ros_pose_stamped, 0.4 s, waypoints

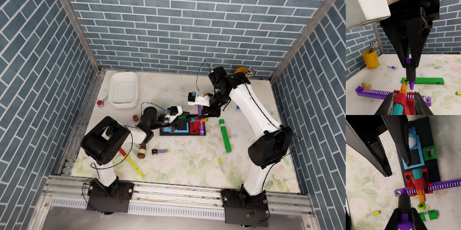R 325 -93 204, -4 34 -94, 99 -13 -9, 17. L 319 -21 181, 30 -96 -1, -95 -29 -11, 30. Camera -107 35 911, 51 2 -86, 7 -100 2
right_pose: {position: {x: 0.3255, y: -0.0932, z: 0.2036}, orientation: {x: -0.744, y: -0.644, z: -0.097, w: 0.146}}
right_gripper: {position: 0.0171}
left_pose: {position: {x: 0.3193, y: -0.0206, z: 0.1806}, orientation: {x: 0.548, y: -0.454, z: 0.589, w: 0.384}}
left_gripper: {position: 0.0297}

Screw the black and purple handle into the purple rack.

right_pose: {position: {x: 0.3144, y: -0.1006, z: 0.1913}, orientation: {x: -0.647, y: -0.755, z: -0.057, w: 0.089}}
right_gripper: {position: 0.0024}
left_pose: {position: {x: 0.3050, y: 0.0320, z: 0.1729}, orientation: {x: 0.619, y: -0.444, z: 0.544, w: 0.352}}
left_gripper: {position: 0.0303}
